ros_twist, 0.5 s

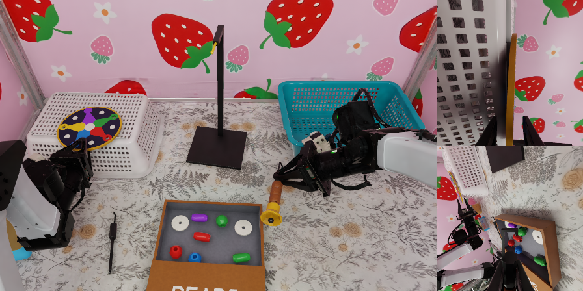R 335 -129 137, 18 79 -59, -29 -53 -80, 14. L 449 332 108, 100 -4 -6, 6 0 100, 29. Camera -119 0 714, 69 1 -73, 1 -100 0

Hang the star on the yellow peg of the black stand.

right_twist: {linear: {x: 0.000, y: 0.000, z: 0.000}, angular: {x: 0.00, y: 0.00, z: 0.00}}
right_gripper: {position: 0.000}
left_twist: {linear: {x: 0.001, y: 0.000, z: 0.017}, angular: {x: 0.00, y: -0.01, z: 0.00}}
left_gripper: {position: 0.000}
